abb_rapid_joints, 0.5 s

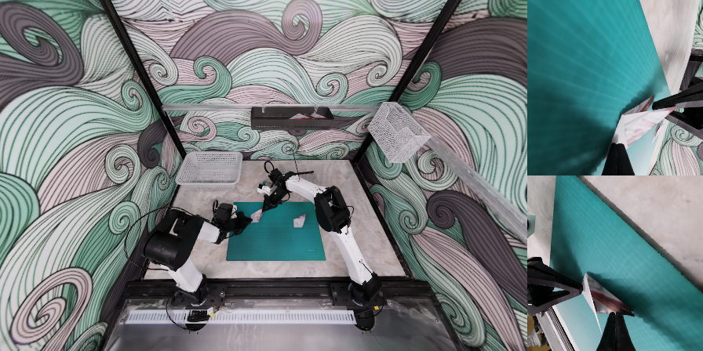R joints 33 144 117 -57 -41 1, 361 57 27, -28 59 -76, 45 -61 -64, 0. L joints -16 100 25 31 30 -64, 305 125 17, 45 -66 -60, 33 -50 80, 0. Camera -58 59 800, 65 0 -76, 0 -100 0
T_ROB_R: MoveAbsJ [32.8,144.4,116.7,-56.9,-40.5,1.2], vmax, fine, tool0;
T_ROB_R: g_MoveTo 0.0;
T_ROB_L: MoveAbsJ [-16.0,100.0,24.8,30.9,29.9,-63.8], vmax, fine, tool0;
T_ROB_L: g_MoveTo 0.0;

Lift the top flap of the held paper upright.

T_ROB_R: MoveAbsJ [40.6,135.8,110.7,-51.8,-39.1,11.0], vmax, fine, tool0;
T_ROB_R: g_MoveTo 0.2;
T_ROB_L: MoveAbsJ [-15.9,100.2,24.8,29.2,29.7,-64.1], vmax, fine, tool0;
